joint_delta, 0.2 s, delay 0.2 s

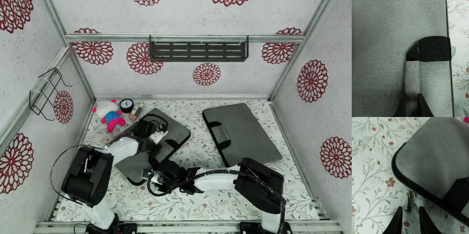R joints 65 112 61 5 -3 -18, 204 141 43, 27 65 -71, 96 -18 20, 24. L joints -20 99 55 -17 12 19, 362 136 56, 39 -36 -85, -67 -74 0, 14. Camera -118 56 873, 64 -1 -77, -1 -100 0

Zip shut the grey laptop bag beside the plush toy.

R500539507523501498499 L502499500500497499486
